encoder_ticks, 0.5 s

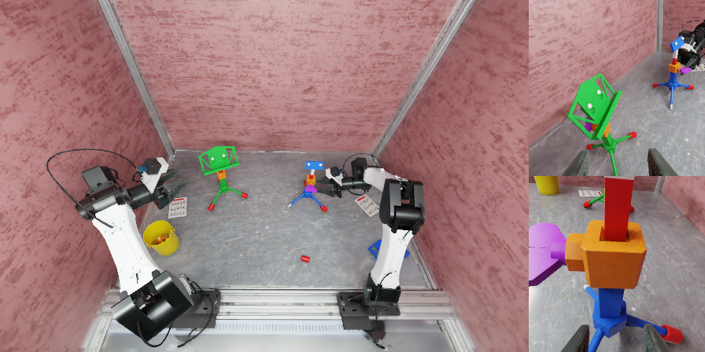R joints -5 125 88 -45 -70 -87, 434 -184 120, 13 93 -35, 99 -10 10, 44. L joints 39 68 74 -65 76 70, 273 317 363, 71 -67 -21, -70 -68 -19, 46. Camera -120 75 863, 63 -2 -78, 0 -100 3
1989,3470,3051,1539,1248,1055,44,2494,2822,2889,1304,2914,2845,46

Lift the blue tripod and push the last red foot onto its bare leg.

1994,3490,3057,1523,1214,1073,44,2494,2822,2889,1304,2914,2845,47
